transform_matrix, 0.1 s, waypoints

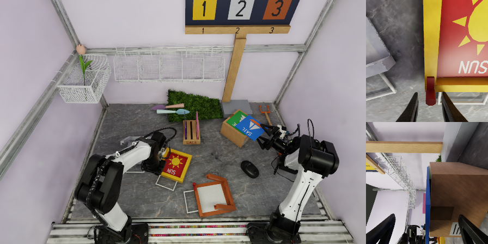R 444 -346 107, 76 65 0, 0 0 -100, 91. L 260 194 41, 3 -1 -100, -37 -93 0, 33. Camera -117 64 877, 63 -1 -77, -1 -100 0
right matrix: 0.646 0.002 0.763 0.444 -0.763 -0.001 0.646 -0.346 0.002 -1.000 0.000 0.107; gripper: 0.091
left matrix: 0.928 -0.371 0.032 0.260 -0.371 -0.929 -0.013 0.194 0.034 0.000 -0.999 0.041; gripper: 0.033

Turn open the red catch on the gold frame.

right matrix: 0.648 -0.009 0.762 0.444 -0.762 -0.004 0.648 -0.345 -0.003 -1.000 -0.009 0.108
left matrix: 0.928 -0.371 0.028 0.260 -0.371 -0.929 -0.011 0.193 0.030 0.000 -1.000 0.040; gripper: 0.000
